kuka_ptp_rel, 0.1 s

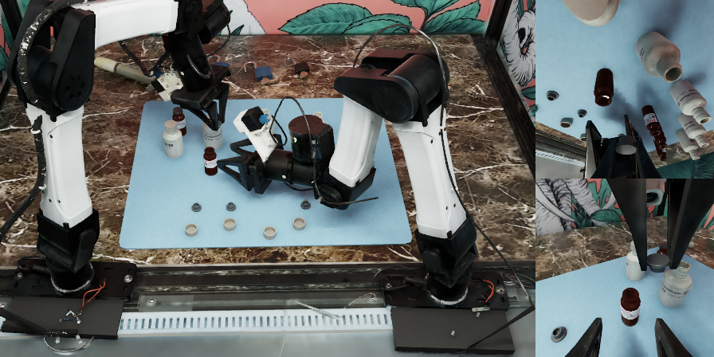R joints 50 115 29 74 -15 -2, 244 63 67, 40 89 -21, 91 -41 -2, 48. L joints -30 101 82 -64 14 -91, 281 89 123, -3 -28 -96, 86 -49 11, 17. Camera -576 -33 862, 69 2 -72, 3 -100 0

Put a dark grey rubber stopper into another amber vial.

R: PTP_REL {A1 0.04, A2 -0.12, A3 0.02, A4 -0.17, A5 0.13, A6 0.17}
R: GRIP(47.3)
L: PTP_REL {A1 -0.14, A2 0.00, A3 0.00, A4 0.08, A5 -0.14, A6 0.07}
L: GRIP(0.0)
